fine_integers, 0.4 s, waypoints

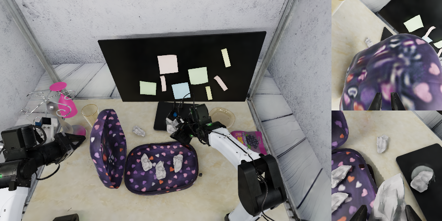R 380 -96 154, 41 62 -67, 87 -49 7, 46. L 248 247 312, 71 -48 -51, 10 -66 75, 10. Camera -119 -67 888, 65 1 -76, -1 -100 -3
38005,-9590,15363,-22177,-13392,-10370,4600,24756,24656,31222,21778,5199,8613,1036

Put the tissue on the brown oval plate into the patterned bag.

28917,-1171,10922,-17305,-18383,-6638,4214,24773,24659,31243,21776,5198,8616,1032
